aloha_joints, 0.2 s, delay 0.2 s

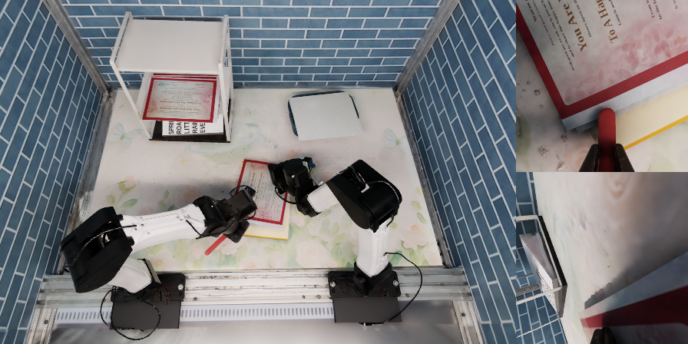R joints 35 115 39 45 3 92, 382 -56 25, 74 44 -51, -44 -25 -86, 0. L joints -58 86 45 -31 -7 -21, 174 62 48, 26 -19 -95, -59 -81 0, 12. Camera -123 17 963, 46 -3 -89, -2 -100 2
[-1.020, 1.502, 0.784, -0.545, -0.122, -0.372, 0.13, 0.609, 2.003, 0.680, 0.788, 0.047, 1.609, 0.00]

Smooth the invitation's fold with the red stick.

[-0.936, 1.287, 0.777, -0.705, -0.117, -0.317, 0.00, 0.606, 1.972, 0.697, 0.702, 0.035, 1.608, 0.00]
